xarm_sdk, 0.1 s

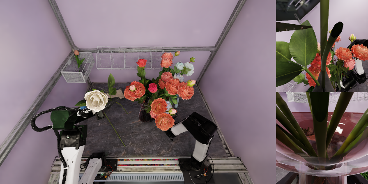R 342 3 135, 68 74 -1, 74 -68 -2, 76. L 158 151 505, 35 -92 16, -80 -38 -46, 0. Camera -121 60 878, 65 0 -76, 0 -100 -1
right.set_servo_cartesian([342.4, 3.1, 135.0, -122.5, -88.8, -10.0])
right.set_gripper_position(689)
left.set_servo_cartesian([158.3, 151.5, 505.3, -70.6, -60.5, -176.4])
left.set_gripper_position(2)

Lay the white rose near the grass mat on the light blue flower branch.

right.set_servo_cartesian([340.7, 4.3, 136.9, -101.3, -88.9, -30.8])
right.set_gripper_position(315)
left.set_servo_cartesian([186.9, 162.6, 488.2, -72.3, -69.3, -168.3])
left.set_gripper_position(0)
